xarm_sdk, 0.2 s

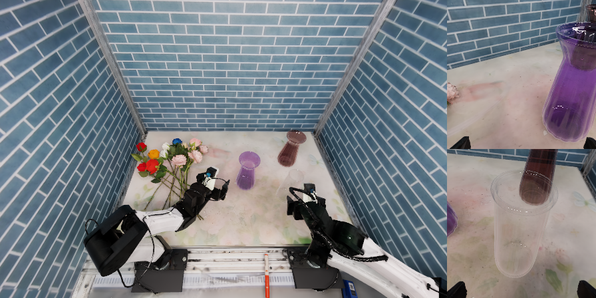R 193 -262 168, 88 -4 -46, 1 -99 11, 92. L 294 81 165, 84 -50 -22, -51 -86 0, 92. Camera -145 73 876, 65 -2 -76, -1 -100 1
right.set_servo_cartesian([192.5, -261.9, 168.3, 167.0, -61.5, 11.8])
right.set_gripper_position(847)
left.set_servo_cartesian([293.8, 80.7, 164.7, 178.8, -77.6, -29.5])
left.set_gripper_position(847)

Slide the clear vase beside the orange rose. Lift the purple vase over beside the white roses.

right.set_servo_cartesian([198.5, -259.8, 195.0, 181.8, -68.0, -4.0])
left.set_servo_cartesian([291.8, 43.7, 178.1, 178.5, -80.0, -37.6])
left.set_gripper_position(850)
